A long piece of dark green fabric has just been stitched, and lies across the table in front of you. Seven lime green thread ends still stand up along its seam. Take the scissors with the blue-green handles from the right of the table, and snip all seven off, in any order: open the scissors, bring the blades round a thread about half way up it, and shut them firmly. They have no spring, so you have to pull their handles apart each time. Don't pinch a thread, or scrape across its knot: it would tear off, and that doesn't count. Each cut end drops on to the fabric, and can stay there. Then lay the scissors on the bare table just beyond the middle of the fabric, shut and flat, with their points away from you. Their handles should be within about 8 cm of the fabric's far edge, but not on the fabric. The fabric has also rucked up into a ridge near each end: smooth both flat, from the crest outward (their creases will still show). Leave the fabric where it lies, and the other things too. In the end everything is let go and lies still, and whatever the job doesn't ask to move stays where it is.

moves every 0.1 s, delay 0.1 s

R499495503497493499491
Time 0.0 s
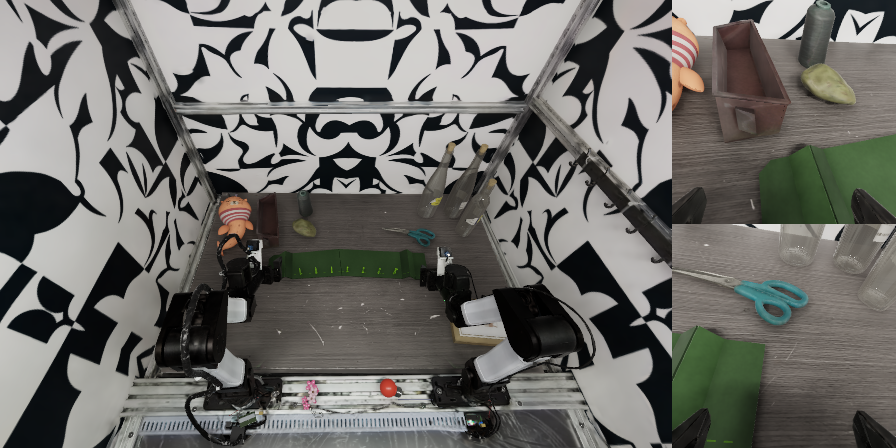C551 R590712375506550587599488500091 L445705376515542590599491487090

R498491507494485499491
R496483515493479499486
R493476521493475498491
R486482522490472498486
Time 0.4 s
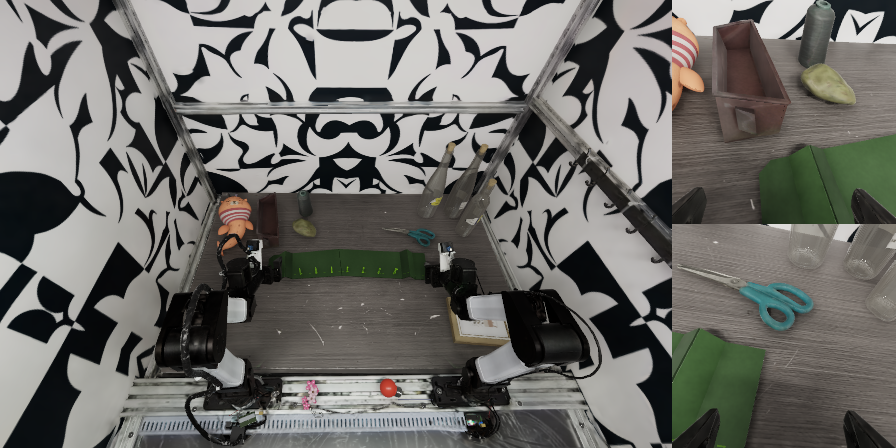C551 R591707380496553584598487513074 L445705376515542590599491487090

R482490519488471498490
R481498518486471498486
R482507516485471498491
R482513515484471498486
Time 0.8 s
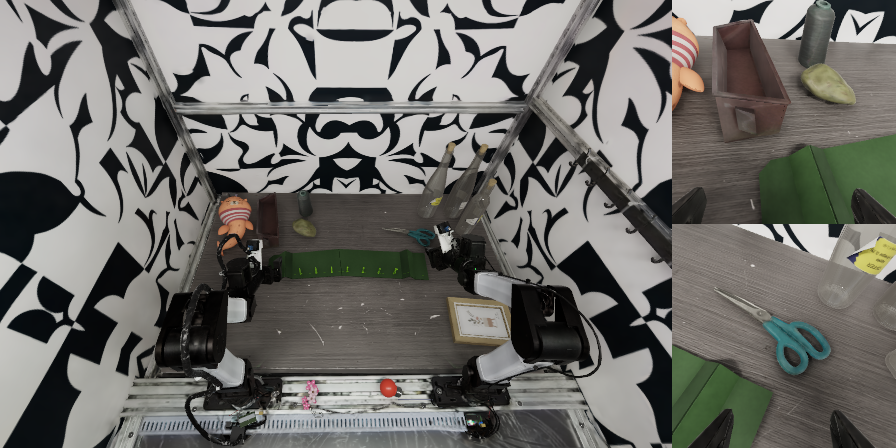C551 R587701390476560576591486539056 L445705376515542590599491487090

R483513515485471498490
R483513515486471499495
R484514513486473499500
R488513504489479500500
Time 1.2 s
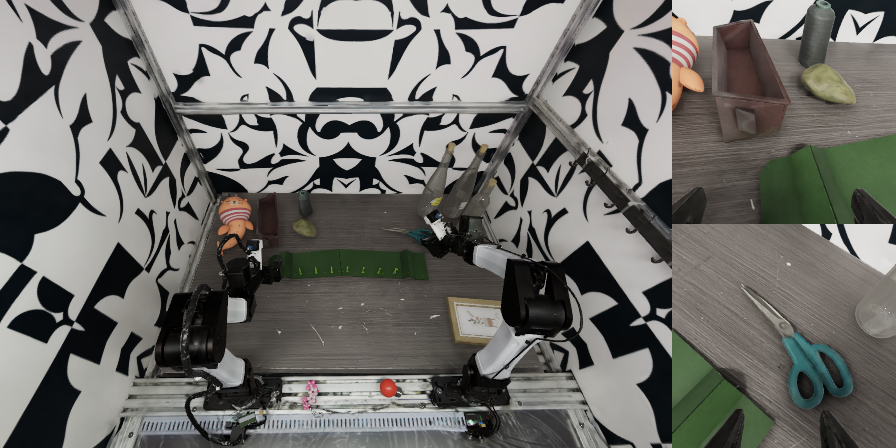C551 R583703400461569561577489562047 L445705376515542590599491487090

R489514500489482500500
R491513498490484501500
R493511503491485501500
R493510501492486501500
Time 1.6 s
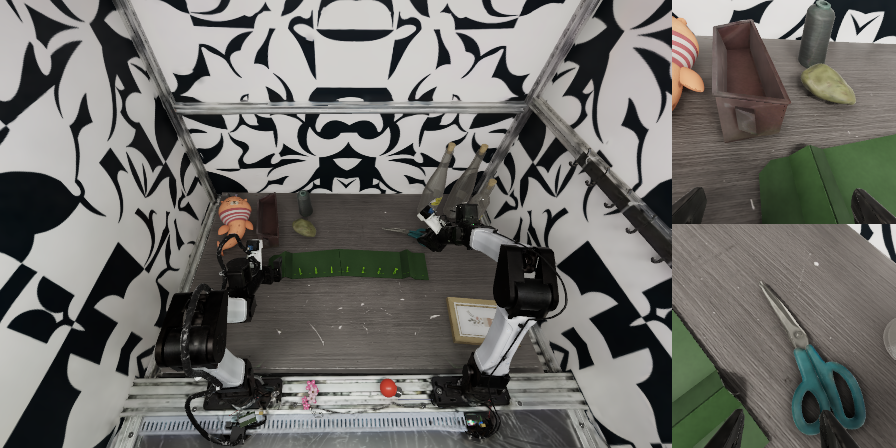C551 R580706404453573550567492574047 L445705376515542590599491487090

R495509497493490502500
R495508495493489502500
R495508497493488502500
R496508500492487502500
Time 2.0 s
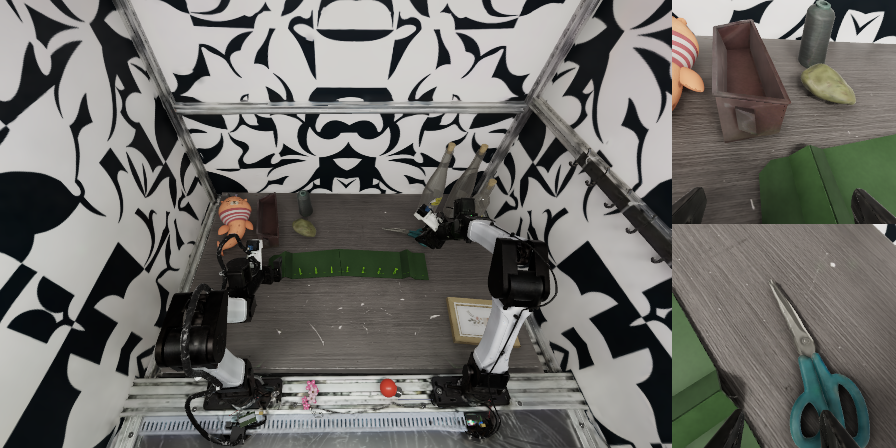C551 R579707405450576542559494581047 L445705376515542590599491487090

R496509499492487502500
R496508493492490502500
R497507489493493503500
R498505488494496503500
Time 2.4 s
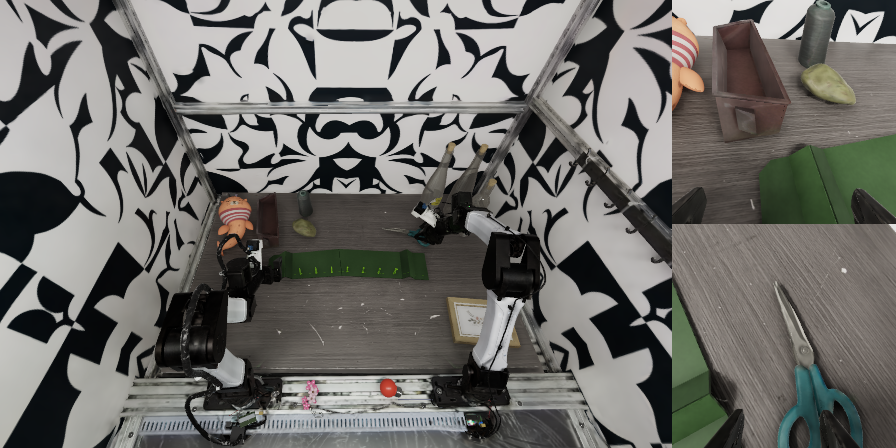C551 R578709407447578534551497586047 L445705376515542590599491487090

R498503492495497503500
R499502495496498503500
R499502495497499503500
R500503495497499503500
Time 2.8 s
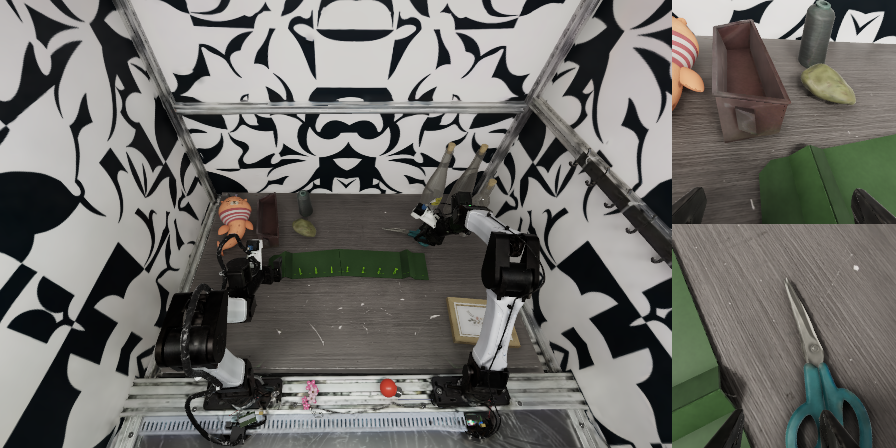C551 R578709406446578531549499587047 L445705376515542590599491487090

R500503496498500502500
R500503497
R499502499
hold
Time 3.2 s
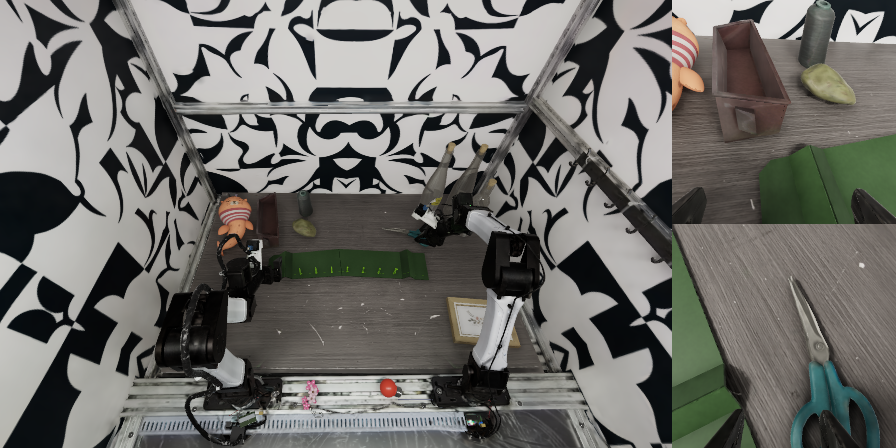C551 R578709405444577530549501587047 L445705376515542590599491487090

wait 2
R497503511
R495504522500499500500
R493507532
R491507534
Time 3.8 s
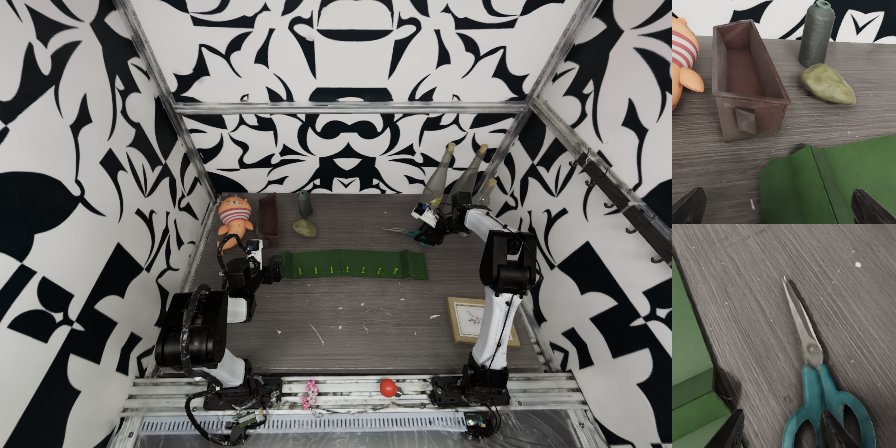C551 R579712411444577530549501587047 L445705376515542590599491487090

R491503521499498500500
R490505514
R492508510
R494511507
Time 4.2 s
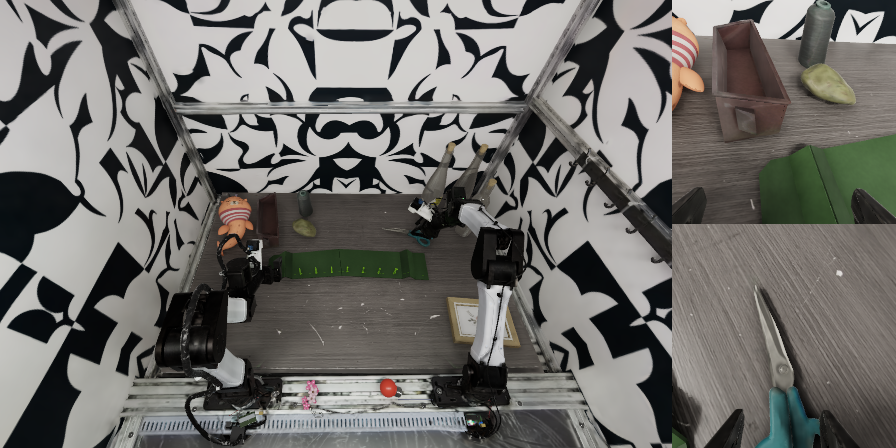C551 R578715417444577529548501588047 L445705376515542590599491487090

R494513504
R494508502
R494506503
R494507502
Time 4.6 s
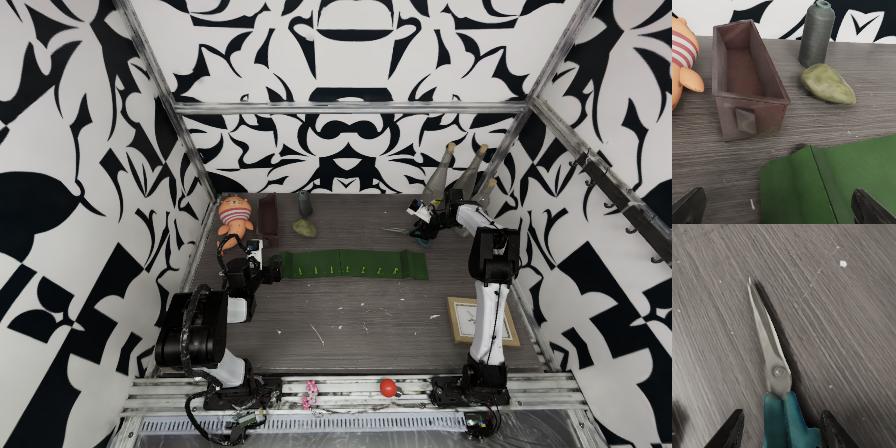C551 R577718418444578529548502588047 L445705376515542590599491487090

R494510501
R494510500
R494511500
R494511500
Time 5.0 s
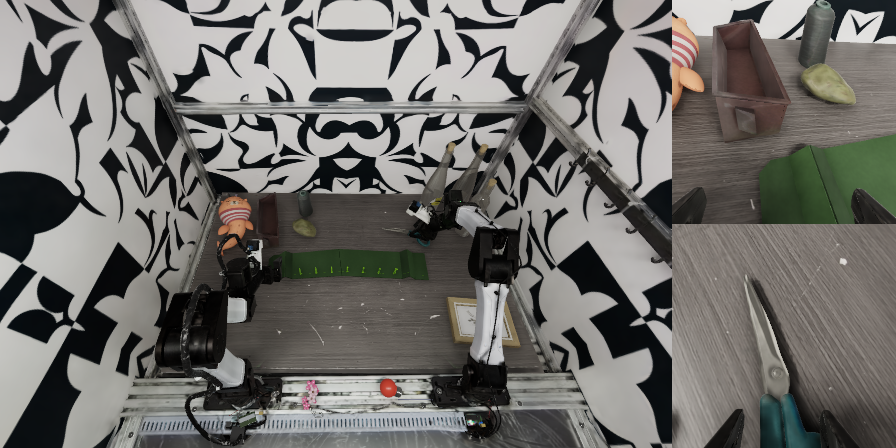C551 R577720418444578529548502588047 L445705376515542590599491487090

R494511500
R494508501
R494506501
R494503501
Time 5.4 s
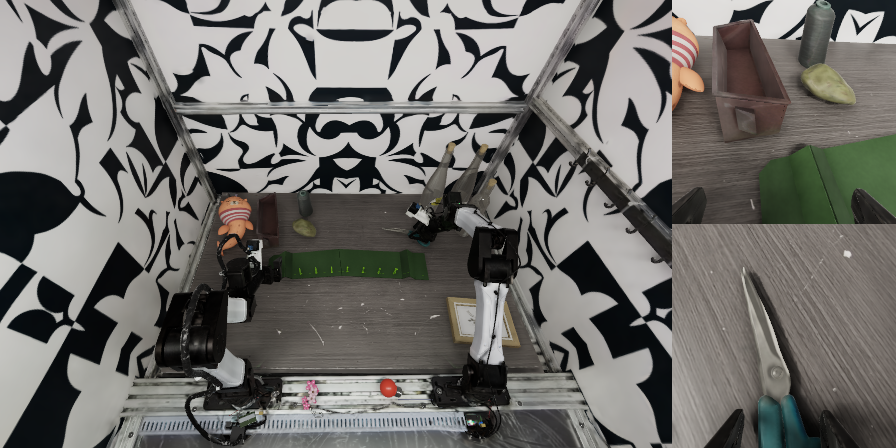C551 R577722418444578529548502588047 L445705376515542590599491487090

R494503500
R494503500
R494503500
R495503500
R497503499
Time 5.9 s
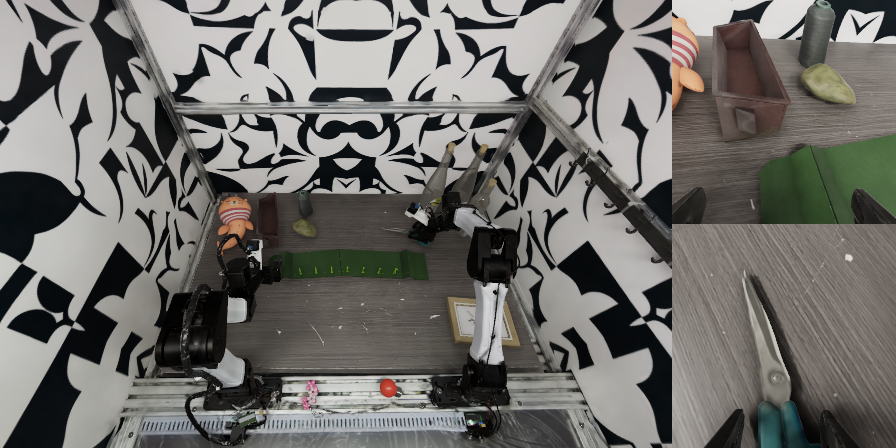C551 R576722418444577529547501588047 L445705376515542590599491487090

hold
hold
hold
hold
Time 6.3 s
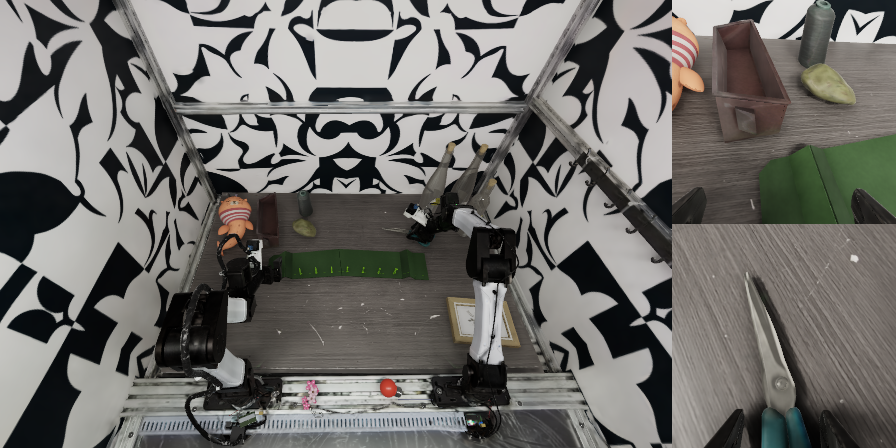C551 R576723418444577529547502588047 L445705376515542590599491487090

hold
R501500500500500500468
R502500500500500500468
R501500499500500500482
R501500499500500499486
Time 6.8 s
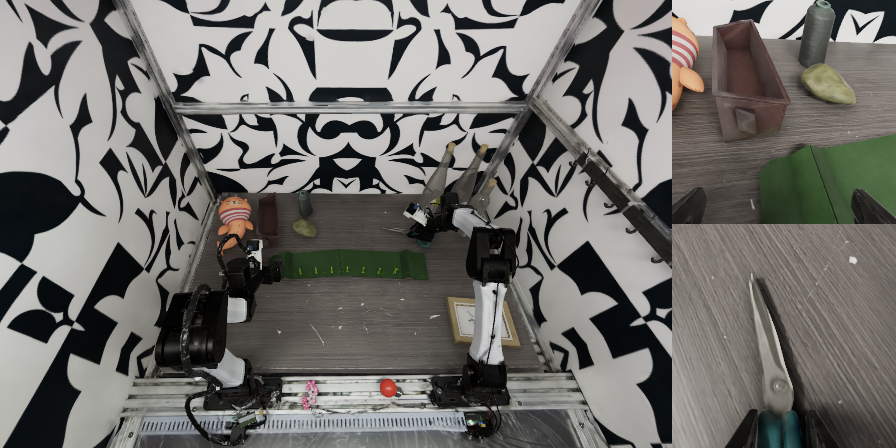C551 R575723418443577529547501588029 L445705376515542590599491487090

R500500499500500499486
R501500499500500499486
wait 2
R501489501502500499490
R501478503504500499490
R501463505507500499490
R501449507511500499490
R501439510513500499490
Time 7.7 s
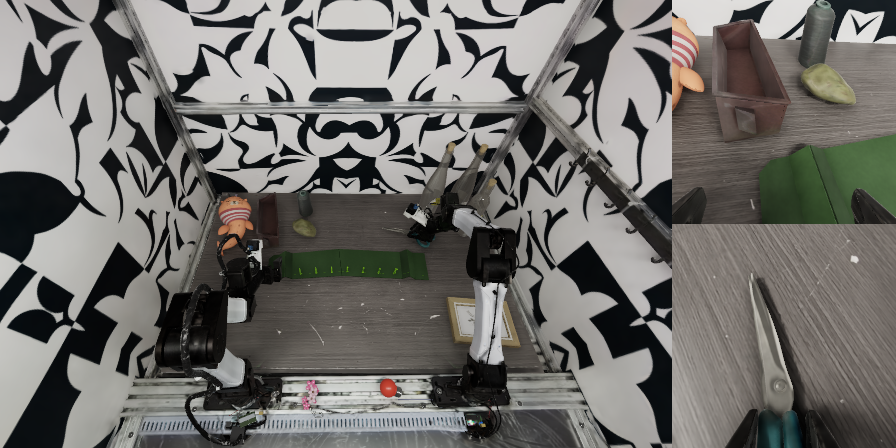C551 R576722417444578529547502588029 L445705376515542590599491487090

R496430505513501499490
R491428498511502499490
R490439494508503500490
R485446487506506500490 L500496498495501498491
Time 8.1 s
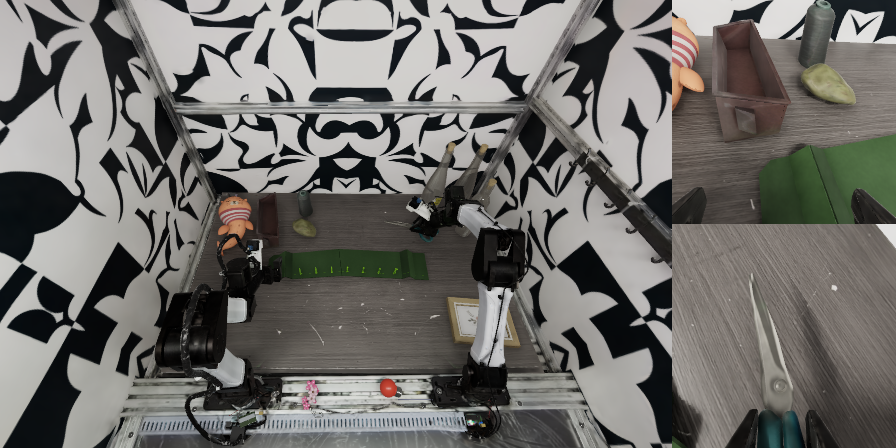C551 R575708416445576535548495587029 L445705376515542590599491487090

R481453481505509501490 L500492496490503496491
R482457479504511501490 L501487495489504495495
R481454481507513501490 L502480494488505494490
R481452484509514501490 L504485487485506493490
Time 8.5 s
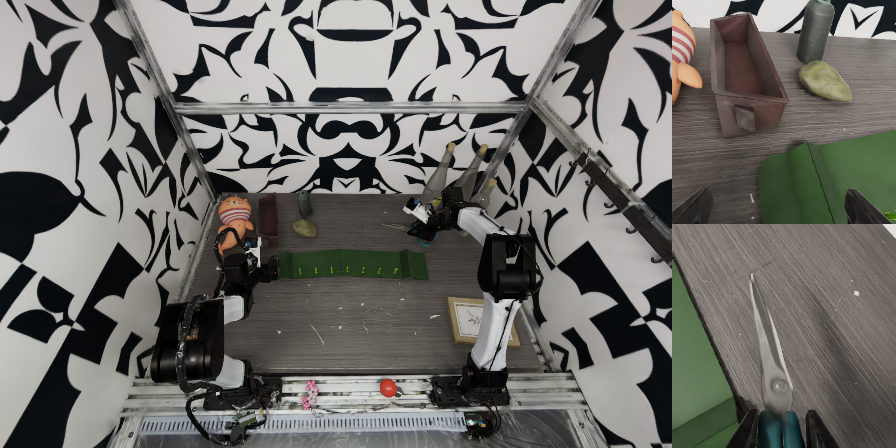C551 R569702405448578535555499584029 L445701376518547586598487486078

R480455481509515501490 L505488483482506492494
R478458481509515501490 L505489479481507492490
R478461482509515501490 L506490477481507492490
R478464482509516501490 L506491474481507493495
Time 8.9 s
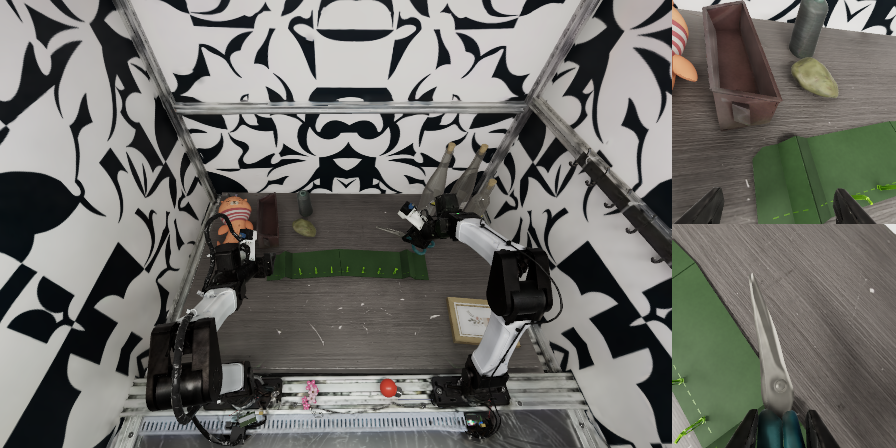C551 R561697393454579540564499577029 L444695372525558578596478485063

R478466482509516502490 L507491472482508493490
R478467481509517502490 L506491471482508493490
R477468482509517502490 L506490470483508493494
R476469483509518503490 L507490469483508492490
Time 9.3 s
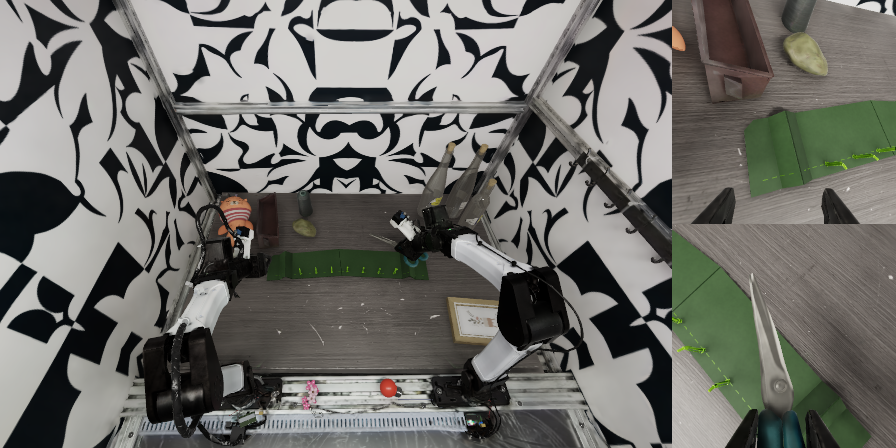C551 R553695381460580544573498569029 L444693366532568566594470486053

R476471483509518503490 L508490468484508492490
R476473483509518503490 L508489468484508492494
R476475483509519504490 L508490468484508492490
R475475484509519504490 L507491468484508492490
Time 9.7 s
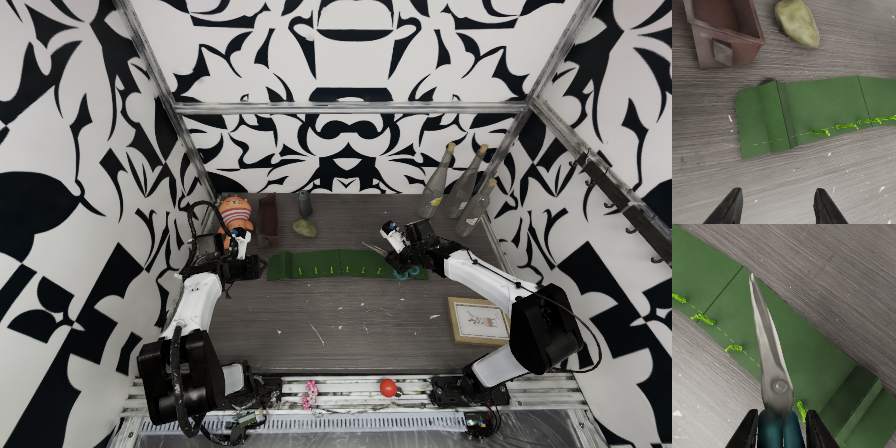C551 R544694369467581548580497560029 L444690359539575554592462487039

R474476484509519505490 L507493467484508491495
R474477485509520505490 L508496466483508491500
R474480484508520505490 L509497466483508490500
R474482483507521505490 L509496466483508490500
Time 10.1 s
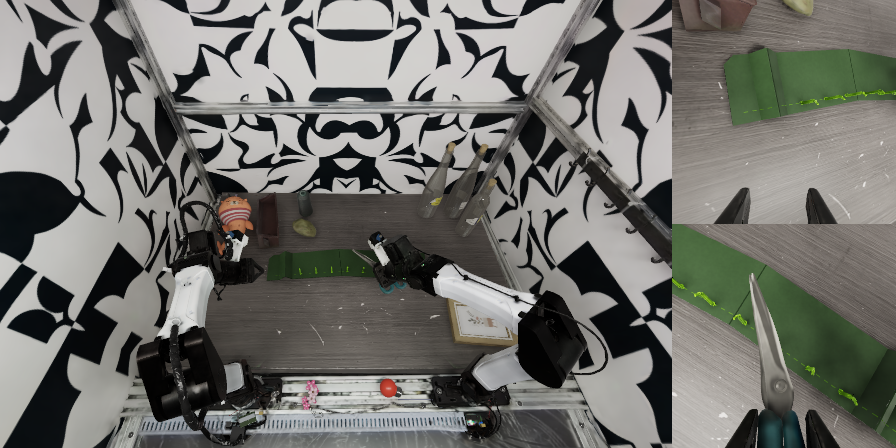C551 R534694359473580553586495551029 L444689351545579541589455489034

R474485484507521505490 L508495467484508490500
R472487486506521505490 L508495467484508490500
R469488489506521505490 L509494467484508490500
R467487491507522506490 L509494466484507490500
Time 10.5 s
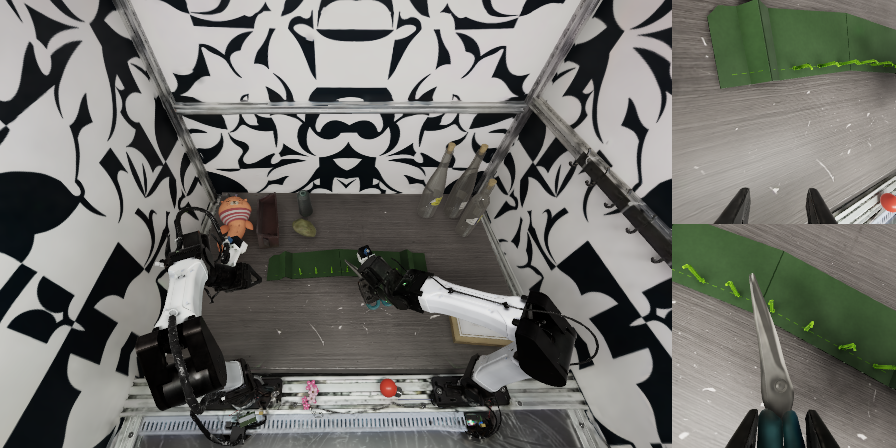C551 R525696348481581555592494540029 L444689344552581526585448492034

R465488492507521506490 L509494466484507489500
R465489491507521506490 L509493466484506489500
R465492493507521506490 L508493470483506489500
R464494493506520506490 L508492473483506489500
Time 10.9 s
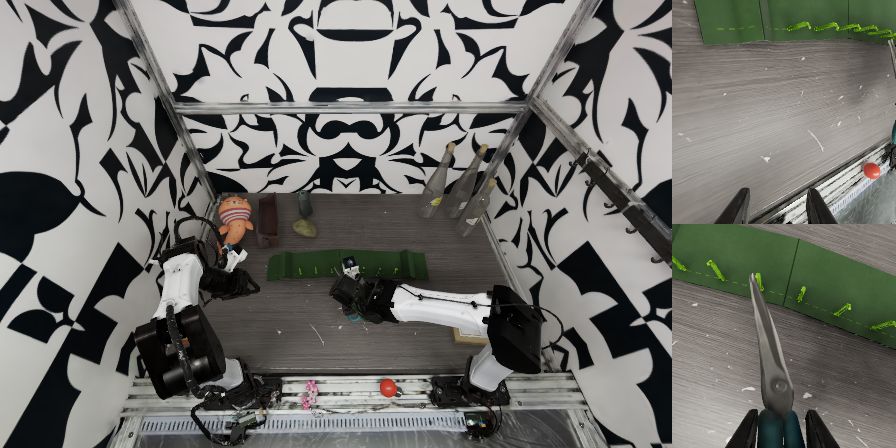C551 R513699341489581558596494526029 L444689336558581512581442496034

R464496493506520506490 L508492475483506489500
R463499495506519505490 L507493479487505492500
R463501496506518505490 L507492484491504494500
R464503498506517504490 L505491488495502496500
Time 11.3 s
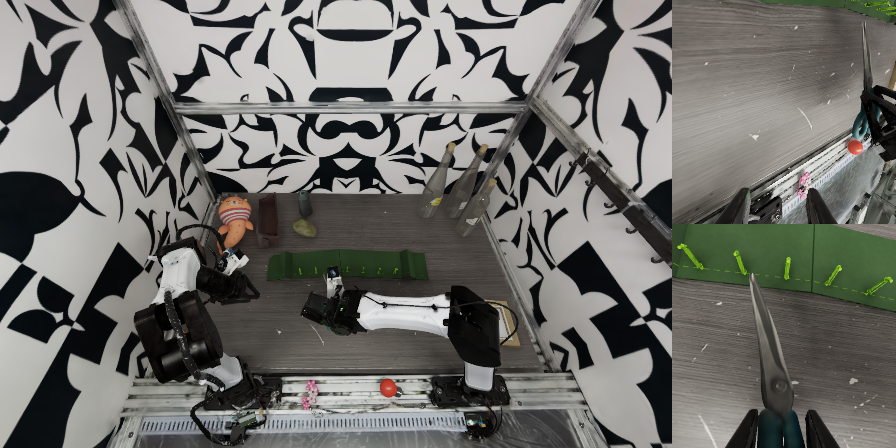C551 R500704336496581559599495512029 L445689332563577501577437499034

R466506501506513504490 L504492491496502497500
R466508504506509503490 L504493491496501497500
R473505505506506503490 L504493492496501497500
R475506509506505503490 L503494493496501497500
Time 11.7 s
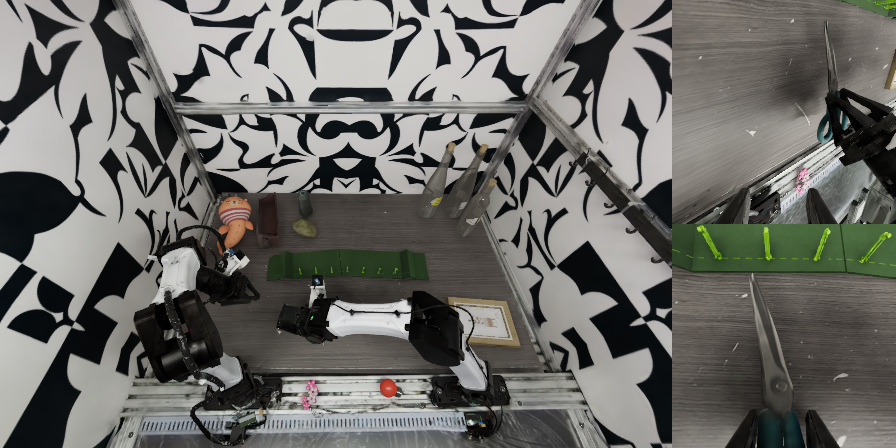C551 R490712334501581559600497503029 L446689331564577500577436499034

R478505511506503503490 L503495495497500498500
R480501511507502503490 L502497496498500498500
R484501511507502503490 L502499498
R486500511507502503490
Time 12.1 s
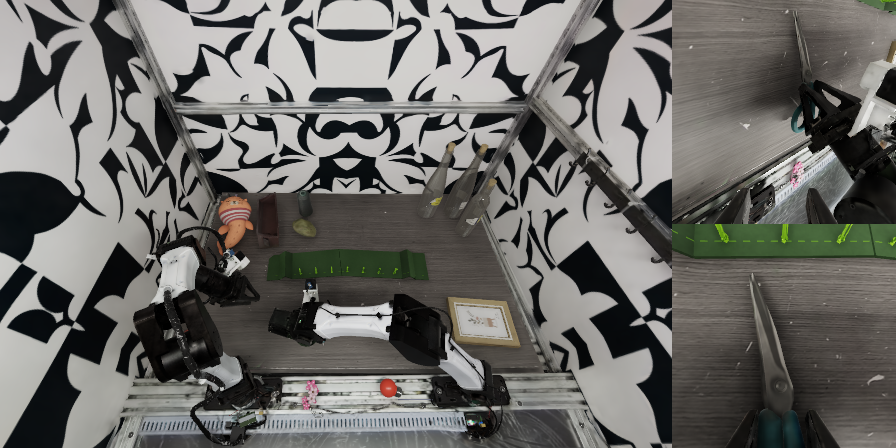C551 R486718335503581559600495502029 L446687330565576497576435500034

R486499511507501504490
R487496511507501504490
R489495510506501504490
R490495510506501504490
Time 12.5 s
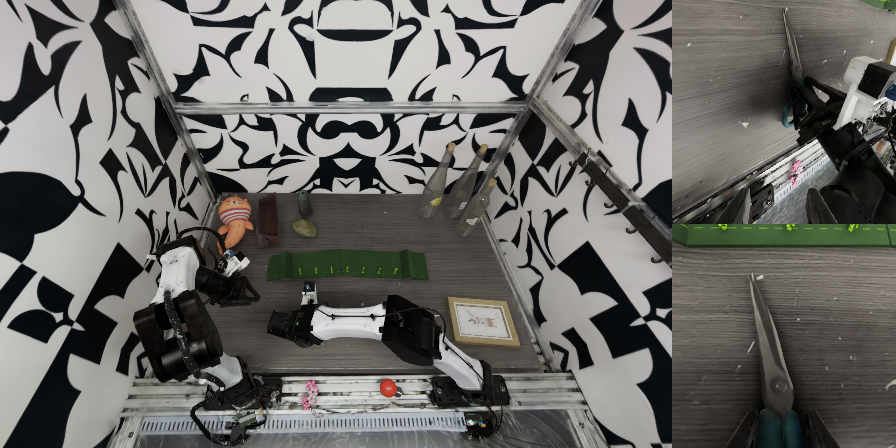C551 R485721335503580559600496501029 L446687330565576497576434500034

R492498509506501503490
R493499509506501502490
R495501508505501502490
R496503507505501501490
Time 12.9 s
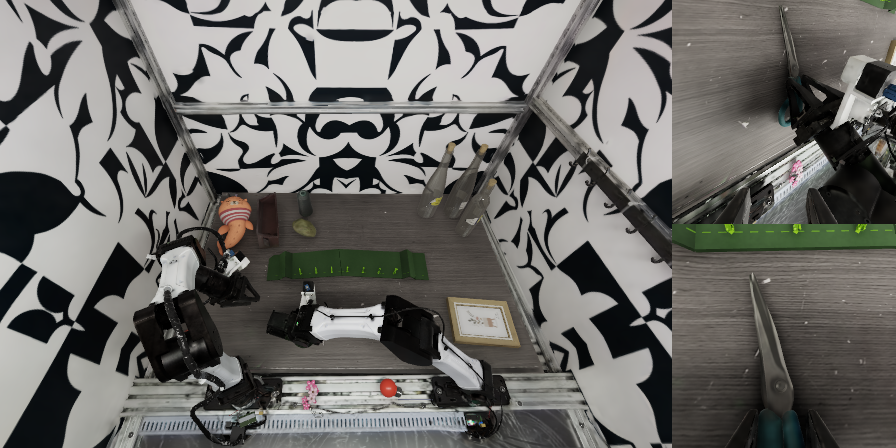C551 R484722336501579561600498501029 L446687330566575497576434500034

R497502506504501501490
R498502506504501500490
R498501505503501500490
R499501505503501500490
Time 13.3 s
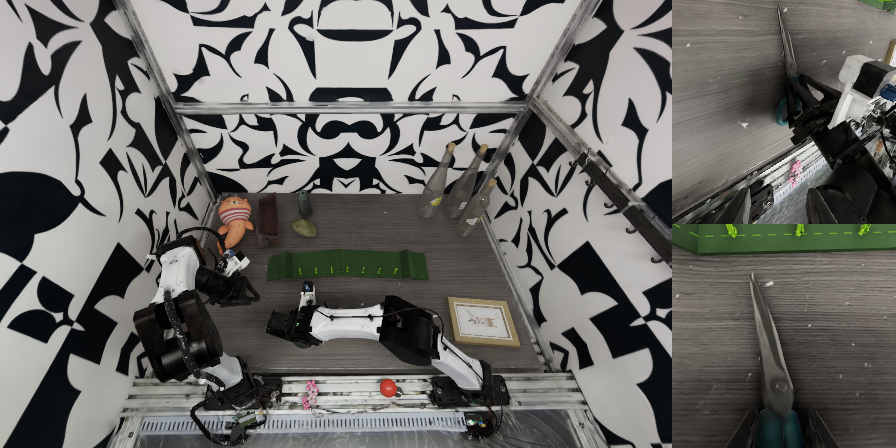C551 R483722337501579561600498501029 L447687330566575498575434500034

R498501505503501500490
R498501505503501500490
R499501504
R499501503
R498501501
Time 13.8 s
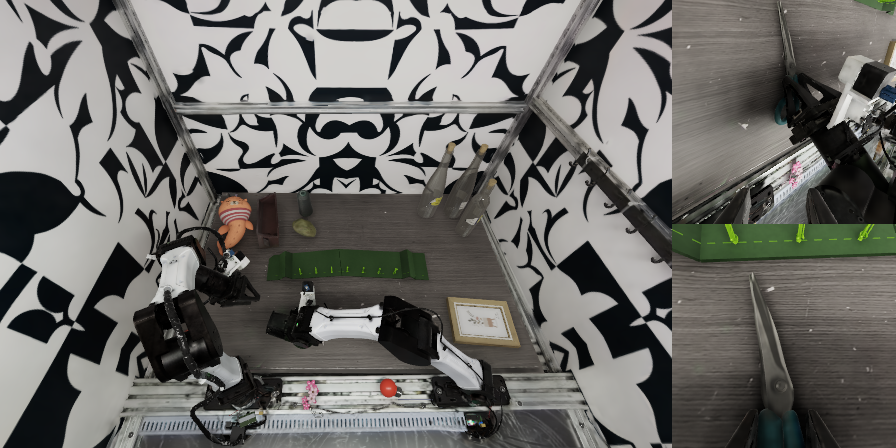C551 R483722338501577563600499500029 L446687330566575498575434500034

hold
hold
hold
hold
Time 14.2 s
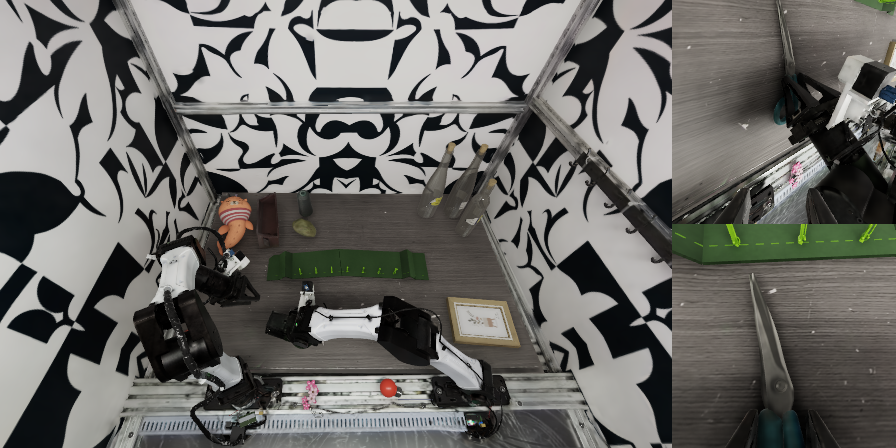C551 R482722338500577564600499500029 L446687330566575498575434500034

R500500500500500500514
R501500500500500500514
R499491500500500501512
R496479500500500504500
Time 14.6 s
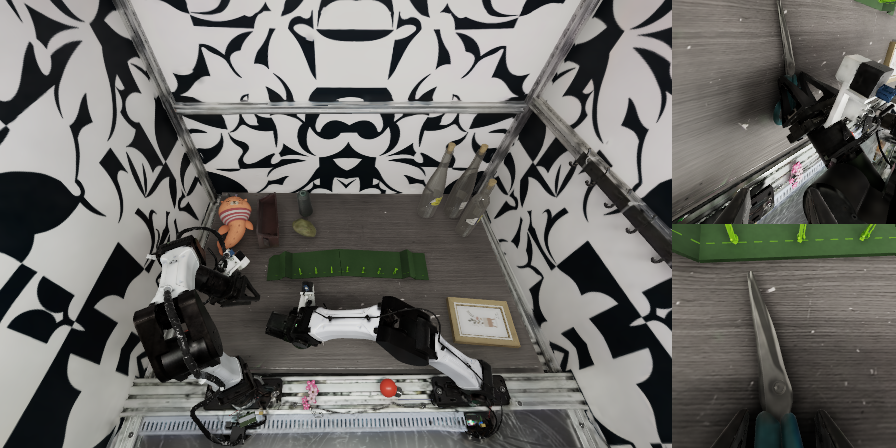C551 R483723338501577564600498500042 L446687330566575498575434500034

R494467501501499507500
R492454501502500510500
R500453491501500508500
R509454480501501506500
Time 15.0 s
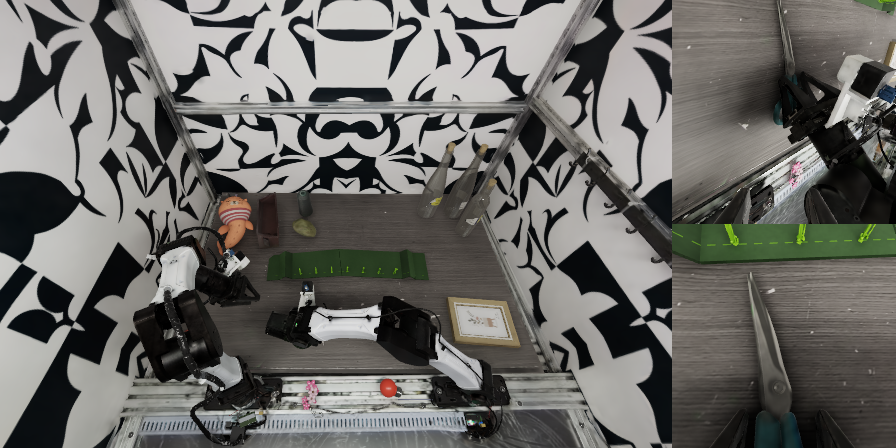C551 R483721338500577564600500500042 L446687330566575498575434500034

R510462482501501505500
R514474478500502502482
R515482480500503501482
R518484481500503501490
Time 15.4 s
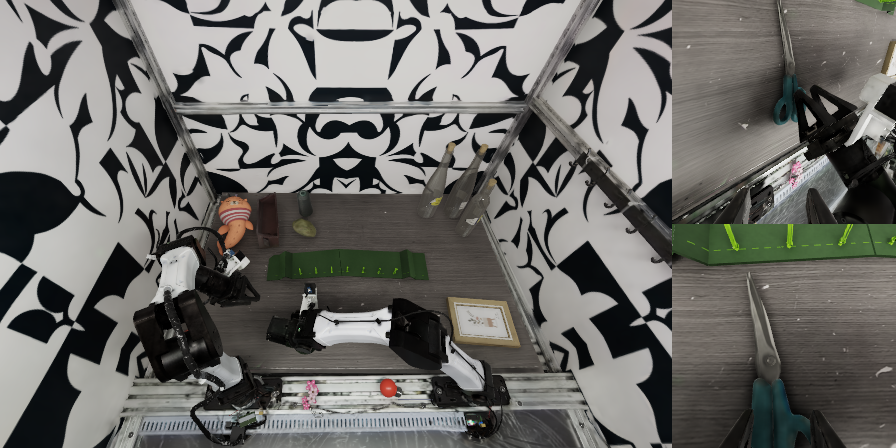C551 R487718331502578563600498498025 L446687330566575498575434500034

R516481483501503502500
R511476486502502504500
R507476490502502505500
R506478493502502504500
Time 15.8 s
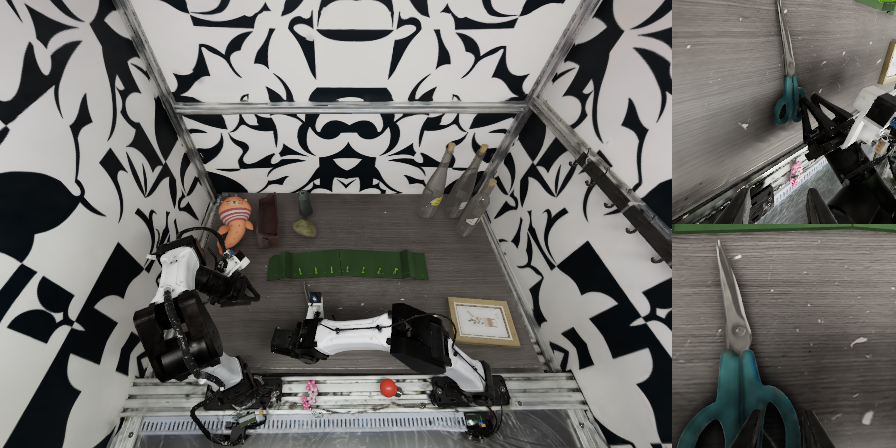C551 R491719326505578562600496497025 L446687330566575498575434500034

R506480494502502504500
R506481494502501503500
R506482494502501503500
R505481494502501503500
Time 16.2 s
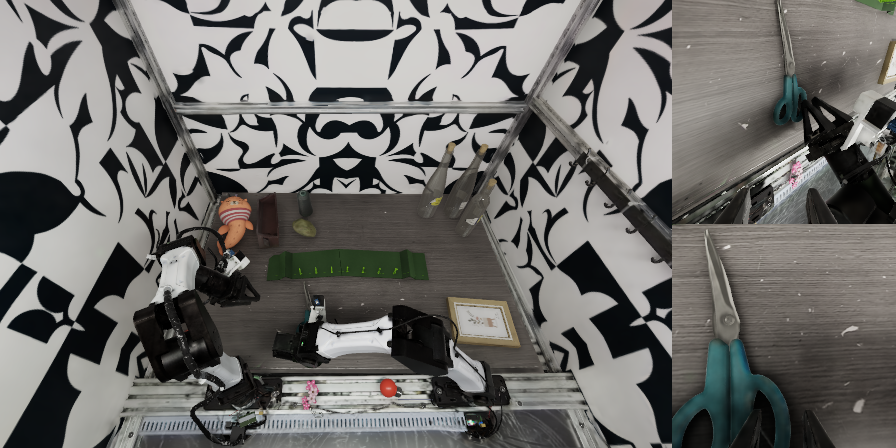C551 R493720325506578562600495496025 L446687330566575498575434500034

R503479496502501504500
R502478498502500504500
R502478499502500504500
R501477500502500504500
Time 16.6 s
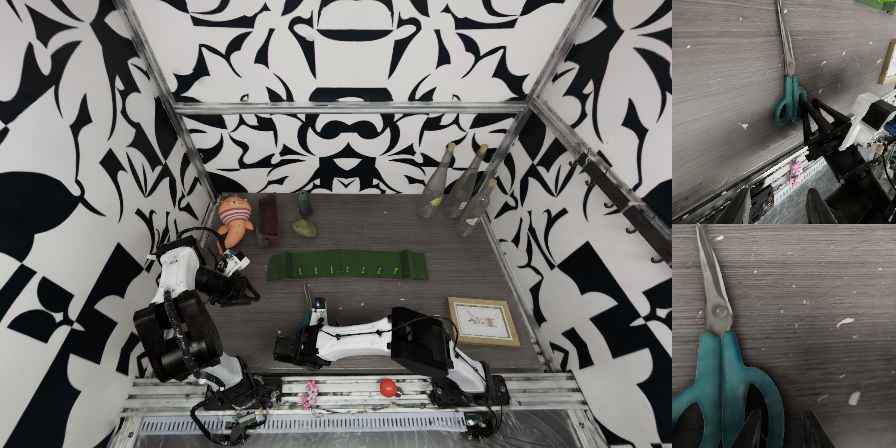C551 R493721324507578562600495495025 L446687330566575498575434500034

R499476500502500505500
R499475500502500505500
R499478500502500504500
R499484500502500503500
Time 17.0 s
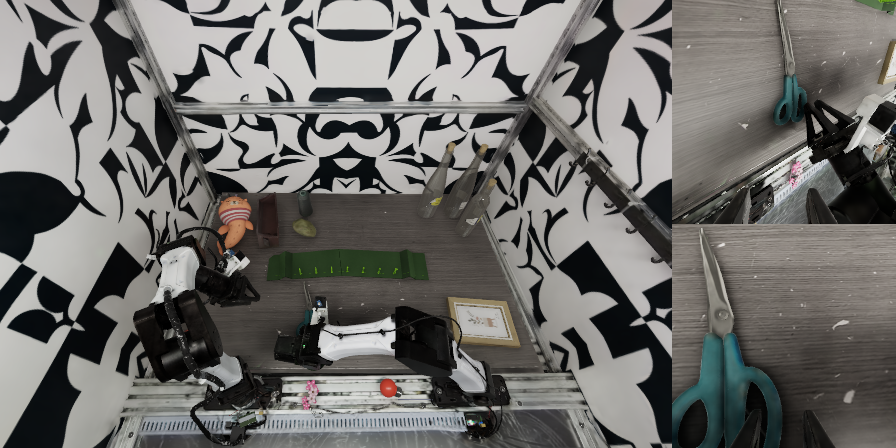C551 R493716324504578562600498495025 L446687330566575498575434500034

R501494500
hold
R502502500
hold
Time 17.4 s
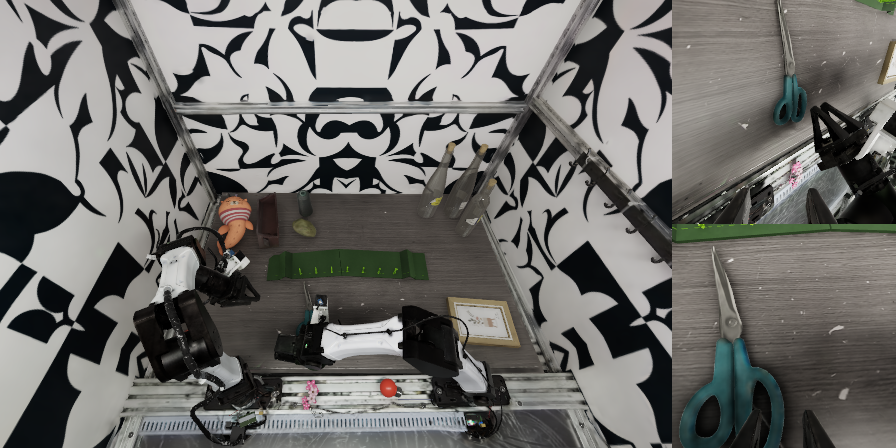C551 R493715324504577563600499495025 L446687330566575498575434500034

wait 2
R499505500
R498509499
R498512499
R498514499
R498516500
R498518500
